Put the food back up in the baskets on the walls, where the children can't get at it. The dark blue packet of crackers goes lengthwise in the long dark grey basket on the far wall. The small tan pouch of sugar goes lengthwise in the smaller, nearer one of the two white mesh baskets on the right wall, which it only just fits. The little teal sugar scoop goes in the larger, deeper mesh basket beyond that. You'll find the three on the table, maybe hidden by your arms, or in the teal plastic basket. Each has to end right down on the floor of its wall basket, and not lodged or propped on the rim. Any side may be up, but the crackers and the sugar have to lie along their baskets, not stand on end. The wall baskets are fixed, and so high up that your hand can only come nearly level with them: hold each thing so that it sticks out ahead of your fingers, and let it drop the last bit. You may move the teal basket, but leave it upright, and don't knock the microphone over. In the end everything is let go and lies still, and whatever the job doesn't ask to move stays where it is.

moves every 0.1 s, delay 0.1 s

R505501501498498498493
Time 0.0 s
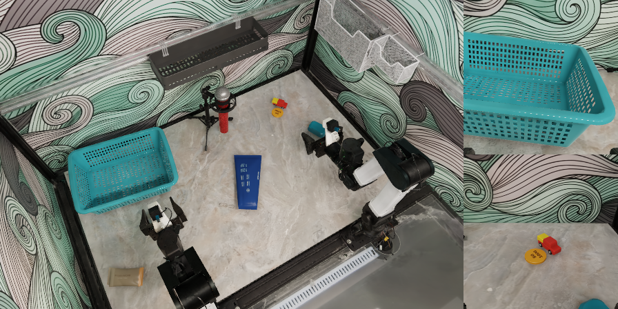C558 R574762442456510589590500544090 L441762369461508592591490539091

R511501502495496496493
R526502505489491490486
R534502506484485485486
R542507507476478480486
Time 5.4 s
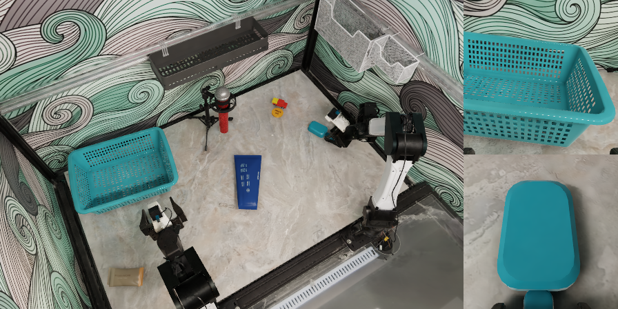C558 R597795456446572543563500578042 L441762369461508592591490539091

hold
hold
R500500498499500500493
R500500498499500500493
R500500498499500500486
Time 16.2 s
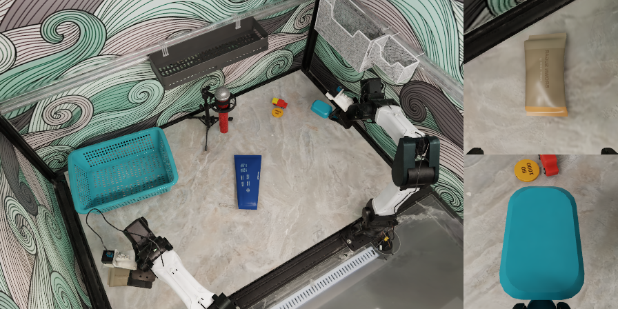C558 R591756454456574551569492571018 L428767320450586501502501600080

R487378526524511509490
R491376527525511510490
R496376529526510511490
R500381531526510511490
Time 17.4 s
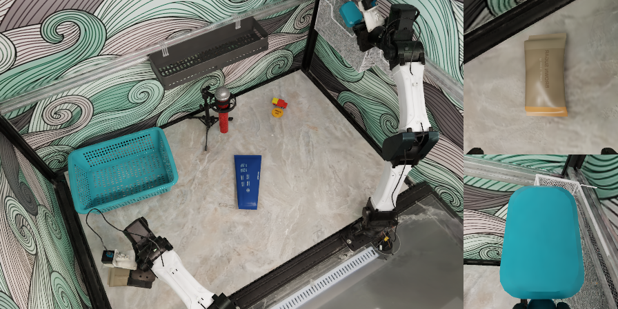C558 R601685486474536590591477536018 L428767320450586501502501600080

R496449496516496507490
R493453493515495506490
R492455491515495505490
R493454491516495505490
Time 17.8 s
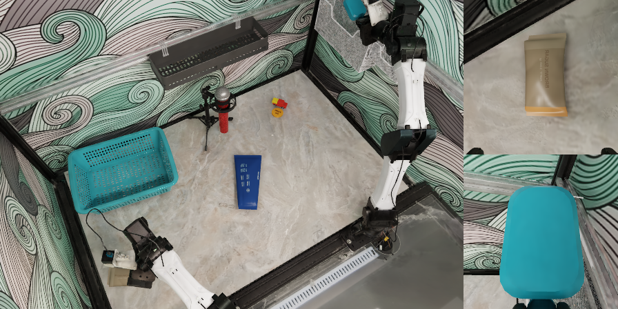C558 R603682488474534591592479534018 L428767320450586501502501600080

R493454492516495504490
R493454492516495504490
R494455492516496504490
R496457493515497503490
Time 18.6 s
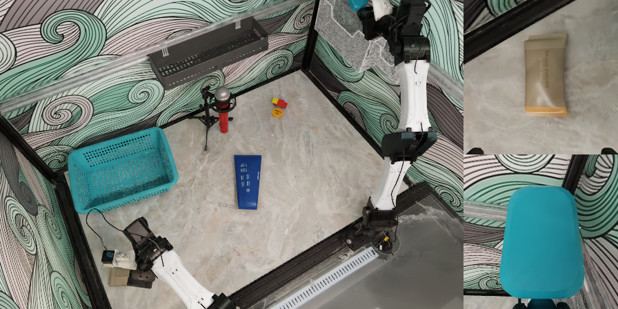C558 R601671486468521593591479536018 L428767320450586501502501600080

R501505504
R501510506
R501510506
R501510506
R500510505
R500509505
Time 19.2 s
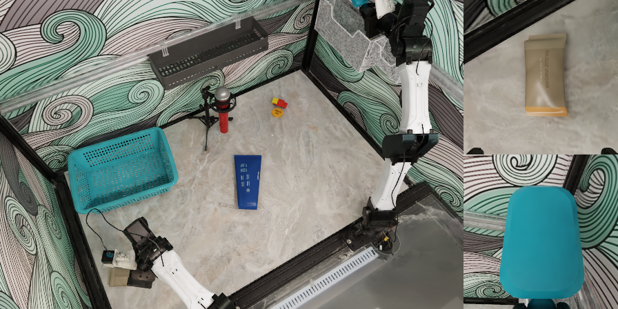C558 R601669485468518593591478535018 L428767320450586501502501600080

R501508504
R501506502
R500502500
hold
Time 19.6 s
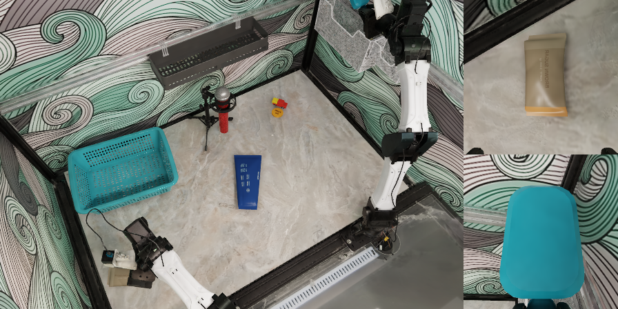C558 R601671486469520593591478535018 L428767320450586501502501600080

hold
hold
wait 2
R504503504 L497507501
R507507509 L494515503500499501500
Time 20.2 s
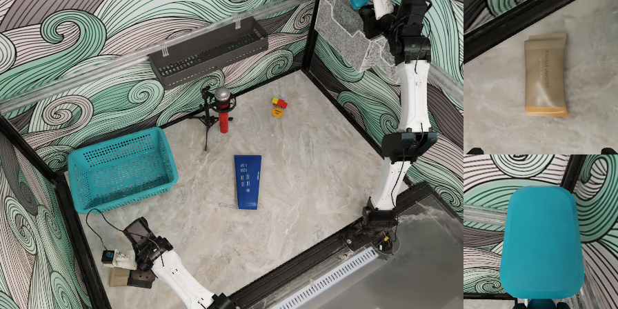C558 R601671486469520593591478535018 L428767320449586501502501600080

R512515518 L491528504
R518522526 L489538505
R514519523 L490528505
R512520524 L488524506
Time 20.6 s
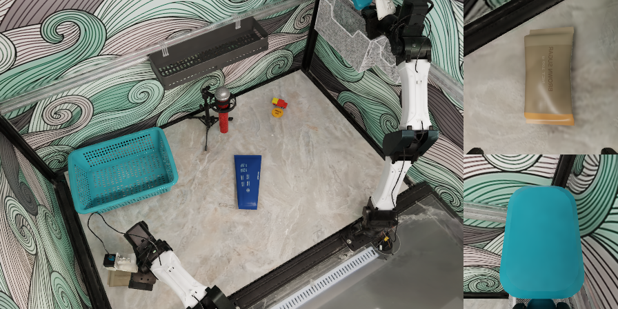C558 R606675490471521593592478533018 L427776319451587498501502600080

R509520523502497501490 L486521508502501503500
R506516518503497501490 L487527506
R504516514502498501490 L489529505
R500508509502498501490 L487524506
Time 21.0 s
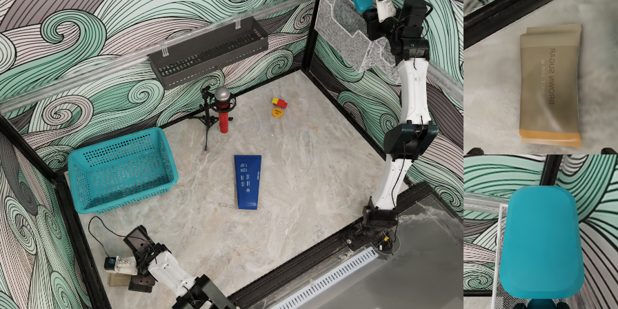C558 R609682496472522593592479533018 L424785320450587498500503600080

R498501505503497501490 L487520507
R498496502503497501490 L489514507
R498498502502498501490 L491512506
R499500502 L492510505
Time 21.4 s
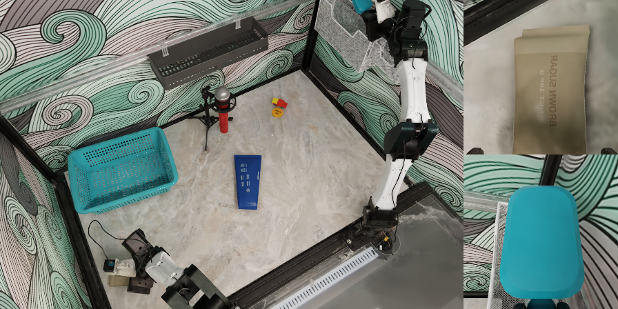C558 R609683497471521593592478534018 L421790320449586498500502600080

R499500502 L494512504
R499501502 L496512504
R500502502 L497512504
R500503501 L497512504
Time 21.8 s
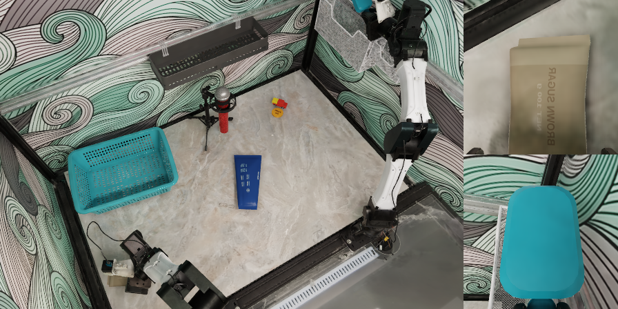C558 R609682497470520593591478534018 L419793320447585498500502600080

R501503501 L497512503
R500503501 L498510503
L500508504501502498500
L502506504501502498500
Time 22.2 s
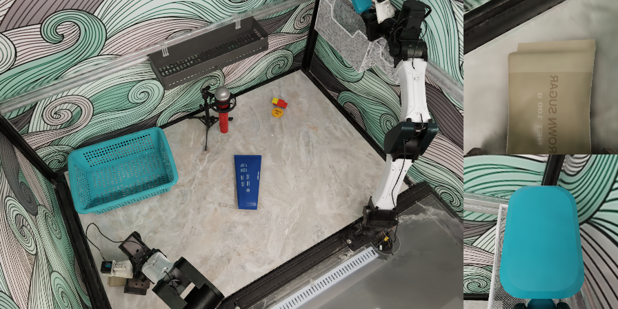C558 R609683497469520593591478535018 L417794320447585498500502600079

L503506504501502497500
L503506503501502497500
L503506503501502497500
L503505502
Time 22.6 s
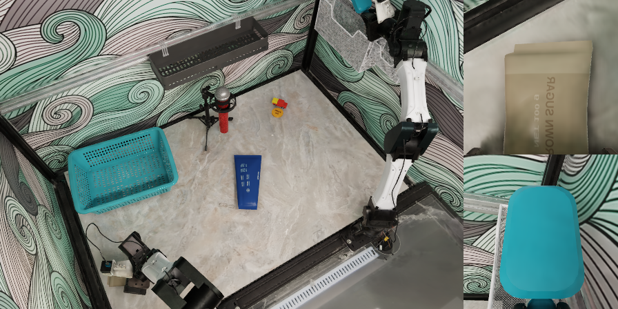C558 R609683497469520593591478535018 L417795321447585499500501600079

L502504501
L503504500
L503504500
L503504499
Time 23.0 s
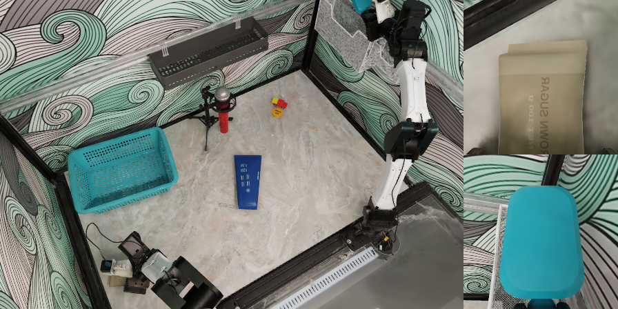C558 R609683497469520593591479535018 L417795321447585500501500600079

L503503499
L503503499
L503503499
L502503499
L502503498
L502503498
R500500500500500500524 L503503498
R500500500500500500524 L503503498
R500500500500500500518 L503503498
L503503498
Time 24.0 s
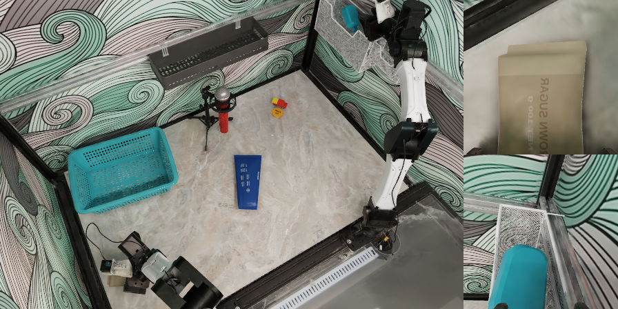C558 R609683497469520593591479535040 L417795321447585500501500600079

L503503498
L503503498
L503503498499500499493
L503503498499500498493
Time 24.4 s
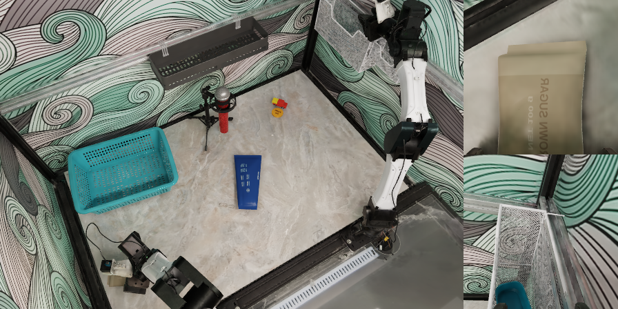C558 R609683497469520593591479535040 L417795321447585500501500600078

L503503498499500498486
L504503498499500498486
L504503498499500498486
L504503498499500498486
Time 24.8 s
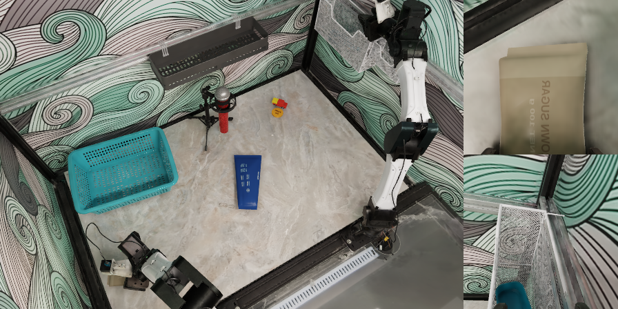C558 R609683497469520593591479535040 L416795322447585500501500600060

L505503498499500498486
L505503498499500498486
L505503498499500498486
L505503498499500498486
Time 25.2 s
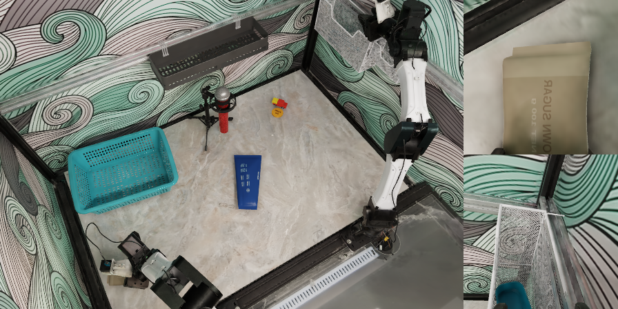C558 R609683497469520593591479535040 L416795322446584500501500600050

L505503498499500498493
L505503498499500498493
L505503498499500498493
L504502498
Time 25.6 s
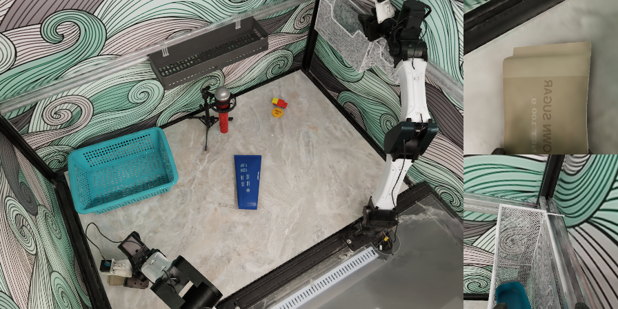C558 R609683497469520593591479535040 L416795322446584500501500600050

R498497495 L503502498
R495494491 L503502498
R489486480 L503502498
R485479470 L503502498
R482474463 L503502498
R483469459 L503502498
R489474466 L503502498
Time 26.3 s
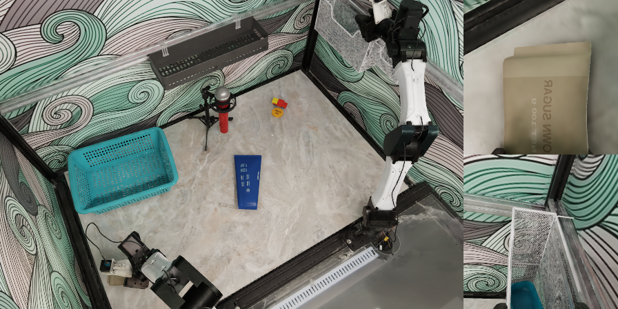C558 R605680493469520593591479536040 L416795322446584500501500600050

R494483474 L503502498
R498493484 L503502498
R499497489 L503502498
R499495489 L503502498
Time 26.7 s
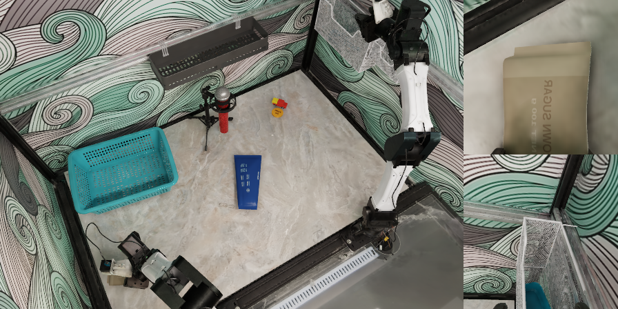C558 R602675487469520593591479535040 L416795322446584500501500600050

R499494489 L503502498
R498493489 L503502498
R498493489 L503502498
R499493490 L503502498
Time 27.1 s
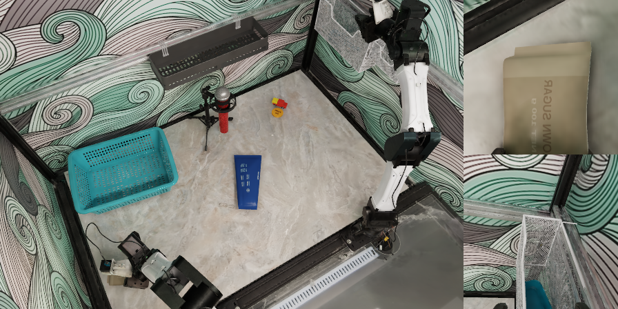C558 R603676487469521593591479535040 L416795322446584500501500600050

R499494492 L503502499
R500497496 L503502499
L503502498
R500505503 L503502498
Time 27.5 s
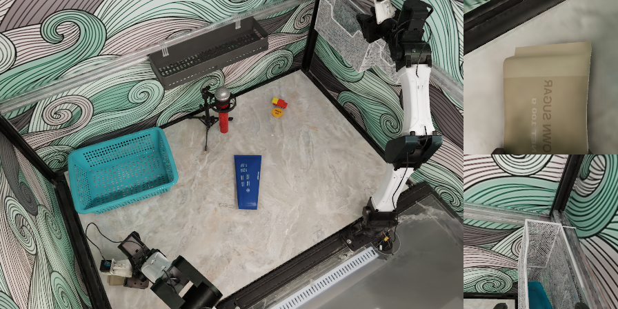C558 R602673484469519593591478534040 L416795322446584500501500600050

R500504503 L503502498
R500503503 L503502498
R500502503 L503502498
R500502503 L503502498
R500502503 L503502498
R500502503 L503502498
R500502503 L503502498
R500502503 L503502498
R494506497502498499521 L504495499
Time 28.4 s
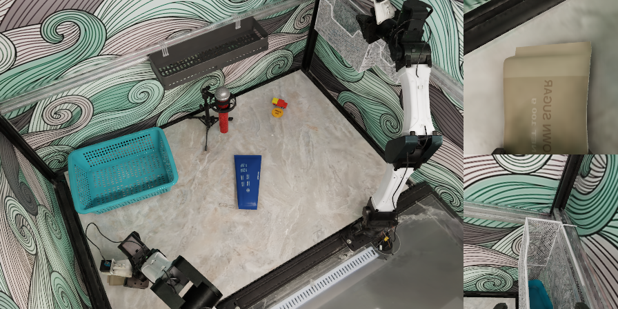C558 R602674484469520593591479535040 L416795322446584500501500600050

R489509492503496499521 L504487499
R473518476508491498512 L509472502499501498490
R460512460515486497500 L510456508500503500490
R448507445523482496500 L514441521502510502490
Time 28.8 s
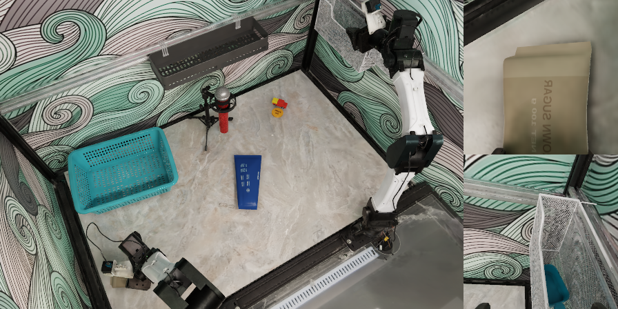C558 R598688483466526590590481539061 L420794320452588498502504600050

R442496441530479496500 L514430532503516506490
R440498441533477496500 L518423542504524508490
R441502443533476497500 L523422547504530508490
R441506443533475497500 L531424551503536507490
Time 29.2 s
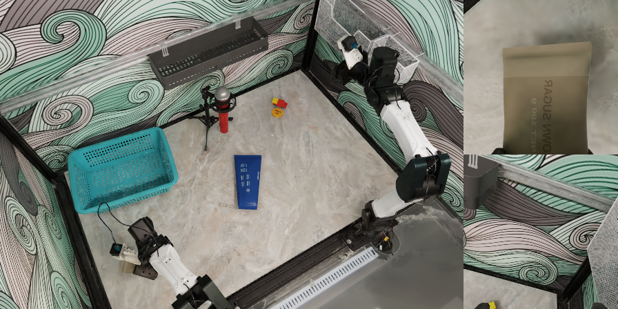C558 R578700465448515584579471554061 L431779328457590506522504598050

R442507442533474497500 L536426553503540507490
R442506439535472497500 L541429556504544507490
R443505437537470497500 L544431557505545506490
R444506435538468497500 L549436558507546506490
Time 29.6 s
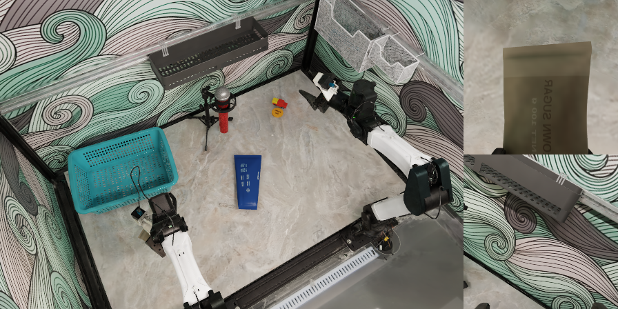C558 R558713448426502567560456567061 L447762342466592521561504579050

R444508433539467497500 L553442560507547506490
R444514434538466497500 L558450560508547506490
R444521434537465497500 L561452562510547506490
R448521435537465497500 L559454560512545506490
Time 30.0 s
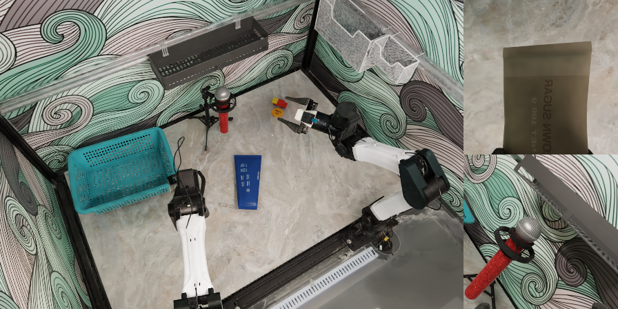C558 R537722429407491536532434568061 L468751357482593532591504541050

R452520436537464498500 L557455559514542505490
R458518438537464498500 L548458553514536504490
R461515441537463498500 L540460548515531504490
R468507449536464499500 L527464539515522503490
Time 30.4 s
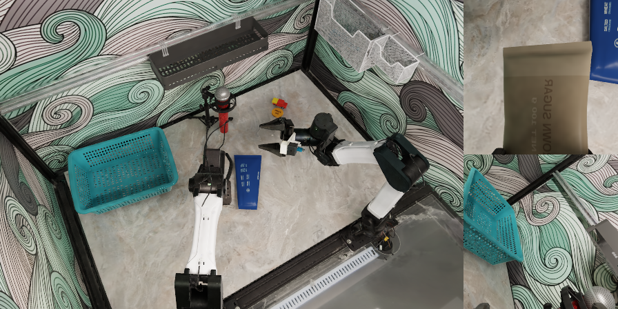C558 R520733410400493496504415553061 L488745369498593536600502500050

R475505455534465498500 L518466533515516503490
R484509465527470496500 L509468527515510503490
R490513470521473495500 L504470525516506503490
R497517477514480494500 L501471523516504502490
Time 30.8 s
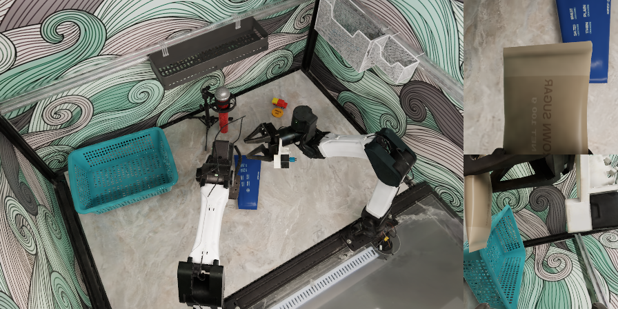C558 R510731398407501464491403521061 L494744372503594535599502486050

R500517482509485494500 L500471523516503502490
R503514487504490495500 L500471523516503502490
R503510491502493497500 L499471523516502502490
R504507493500495498500 L500473522515502502490
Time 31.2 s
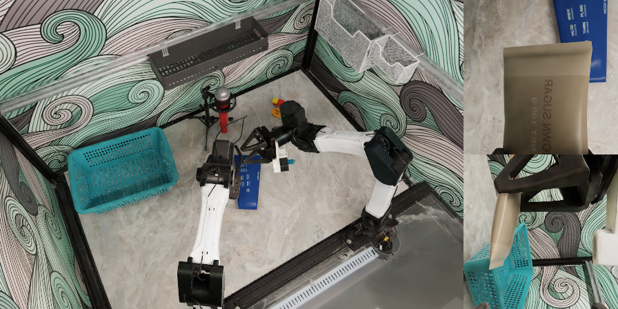C558 R508734394412509453485402510061 L494743373503593536599503484050

R503503495500496499500 L500477519513501501490
R503501495500496500500 L499483514510500501490
R502500496500497500500 L499489509507500501490
R501499497 L499492505505499500490
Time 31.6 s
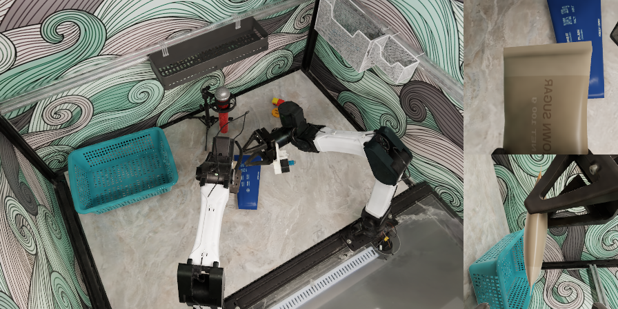C558 R509736393413510451483402509061 L494739377504590544598505482049

R501499498 L499495502
L500498500
hold
L500503499
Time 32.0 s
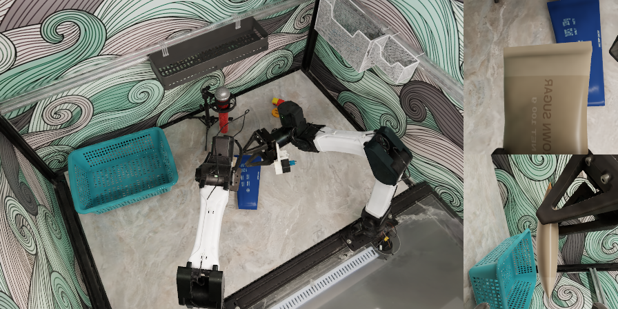C558 R509736393414510450483402509061 L494736378503588548598506483049

L500503499
L500503499
L500503498
L500503499
L500503499
L500503499
L500503499
R494499498499500499506 L500503499
R488497496498501498506 L500503499
R479497493497502497500 L500503499
R474498492496503496500 L500502499
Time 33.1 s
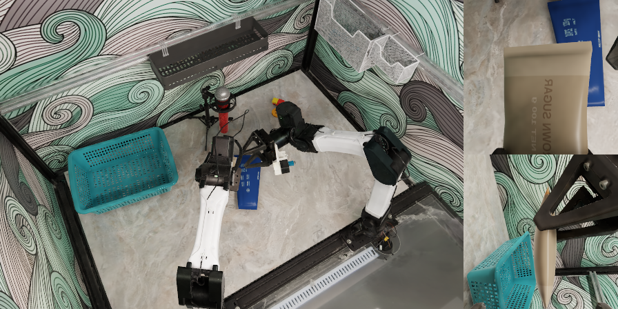C558 R507735391415510448483402509067 L494736378503588548598506483049

R473500493497504496500 L500502499
R476501496498505497500
R482501500499505498500
R485501501499505499500
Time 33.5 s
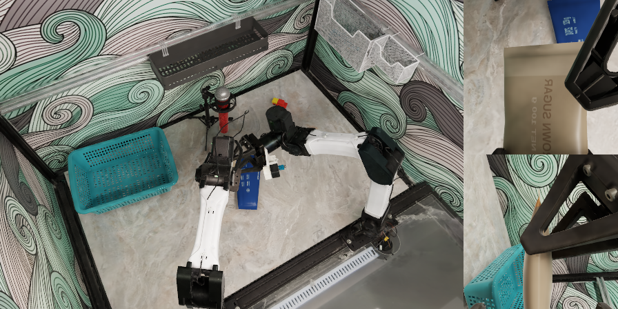C558 R500735386416511447480403511067 L494737378503588548598506483049

R486501502499504499500
R487500501500504499500
R488500501500503500500
R490499502500503500500
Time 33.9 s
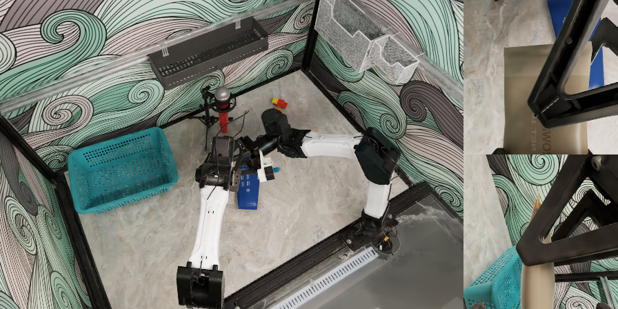C558 R496736385415512448479403512067 L494737378503588548598506483049

R490501502
R490501501500503500500
R490500501
R492499502
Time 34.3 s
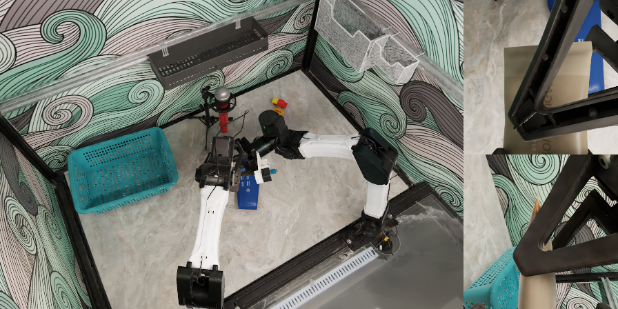C558 R494736384415513449478403512067 L494737378503588548598506483049

R494498504
R496498505
R497498505
R497498505
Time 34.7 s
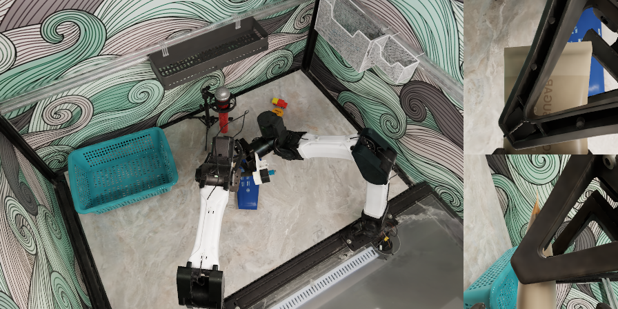C558 R493736384415513449478403512067 L494737378503588548598506483049

R497498505
R497499504
R498500503
R499500502
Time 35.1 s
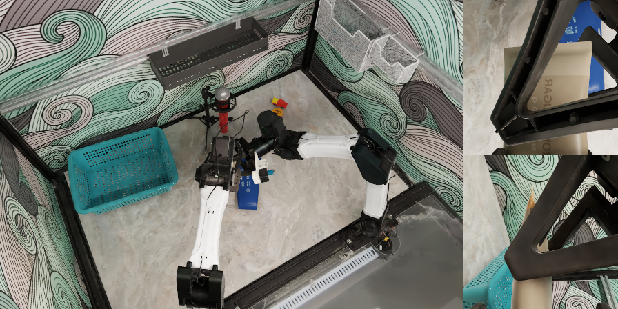C558 R493736384414512450479403512067 L494737378503588548598506483049

hold
hold
hold
R501500500500500500493
R501500500500500500493
